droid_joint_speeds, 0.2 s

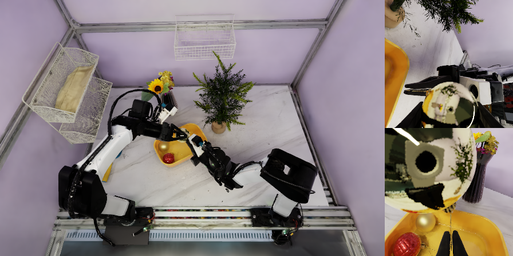R joints 56 99 32 61 13 -3, 274 53 152, 72 69 -11, 69 -71 8, 3. L joints -16 83 65 -42 62 -8, 262 78 230, -2 -91 -41, -44 -36 82, 56. Camera -128 16 908, 53 2 -85, 0 -100 -3

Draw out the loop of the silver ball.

[-0.09, -0.04, -0.01, -0.02, -0.09, -0.64, 0.99, -0.01, 0.01, 0.00, -0.01, -0.02, 0.00, 0.44]
